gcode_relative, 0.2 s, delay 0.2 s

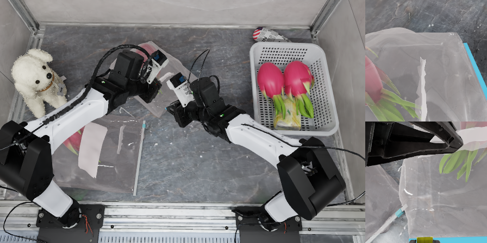R 324 0 123, 39 68 -62, 68 -66 -30, 14. L 404 50 140, 53 -46 -71, -68 -73 -4, 2. Camera -49 -31 909, 38 0 -92, 1 -100 1

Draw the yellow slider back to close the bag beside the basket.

T1 G91 G1 X0.3 Y0.2 Z-0.6 A0.0 B0.0 C0.0 S12.5
T2 G91 G1 X0.4 Y-0.2 Z0.0 A-0.3 B0.2 C0.2 S0.0
